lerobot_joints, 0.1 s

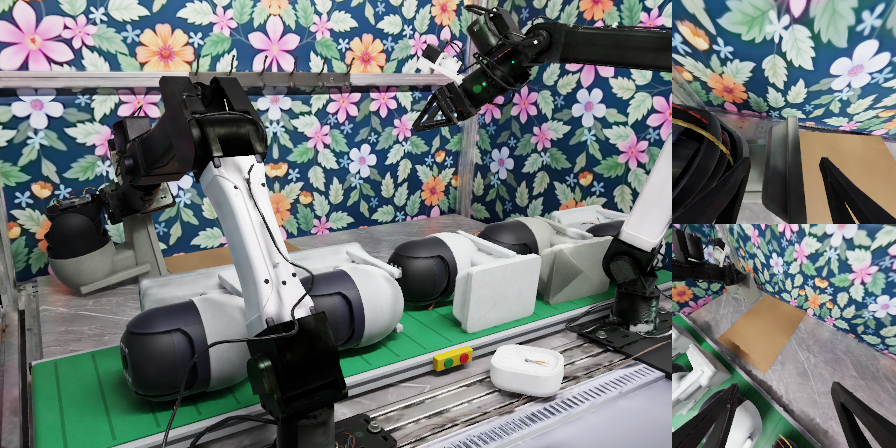R joints 20 74 80 -41 -13 -9, 349 -148 317, 67 47 -57, 57 -82 0, 96. L joints 5 127 100 -1 9 -8, 639 325 151, 87 -8 -48, 1 -98 19, 70. Camera -436 544 411, 81 -51 -27, -53 -85 1
{"right_j1.pos": 20.2, "right_j2.pos": 73.5, "right_j3.pos": 79.8, "right_j4.pos": -40.8, "right_j5.pos": -13.2, "right_j6.pos": -8.7, "right_grip.pos": 99, "left_j1.pos": 5.2, "left_j2.pos": 127.3, "left_j3.pos": 100.4, "left_j4.pos": -1.5, "left_j5.pos": 8.8, "left_j6.pos": -8.3, "left_grip.pos": 72}

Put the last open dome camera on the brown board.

{"right_j1.pos": 20.2, "right_j2.pos": 73.5, "right_j3.pos": 79.8, "right_j4.pos": -40.8, "right_j5.pos": -13.2, "right_j6.pos": -8.7, "right_grip.pos": 100, "left_j1.pos": 5.0, "left_j2.pos": 129.9, "left_j3.pos": 101.1, "left_j4.pos": -1.6, "left_j5.pos": 8.4, "left_j6.pos": -7.9, "left_grip.pos": 73}
